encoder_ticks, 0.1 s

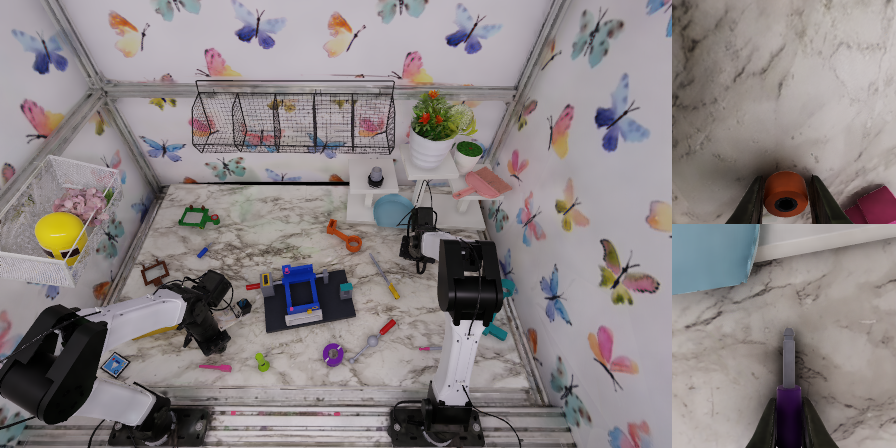R joints -1 120 73 -15 7 11, 474 -332 16, 48 -13 -87, -25 -97 0, 15. L joints -23 84 37 -41 2 25, 184 222 16, 0 -3 -100, -75 -66 2, 35. Camera -125 -75 881, 63 -1 -77, 0 -100 1
2039,3410,2882,1878,2132,2176,15,1789,3007,2465,1577,2068,2332,35

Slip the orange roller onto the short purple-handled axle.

2039,3410,2882,1878,2132,2176,0,1787,3010,2465,1577,2061,2331,0
